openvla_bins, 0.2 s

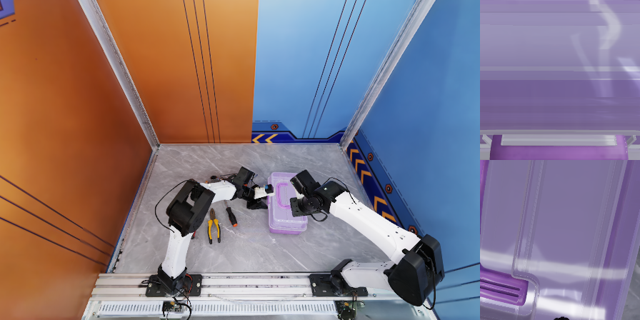R 236 199 798, -4 39 92, 99 -9 9, 0. L 121 201 925, 78 44 44, -7 76 -64, 46. Camera 880, 0 -65 -76

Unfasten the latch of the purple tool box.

128 128 128 128 128 128 0 124 128 128 128 116 139 106
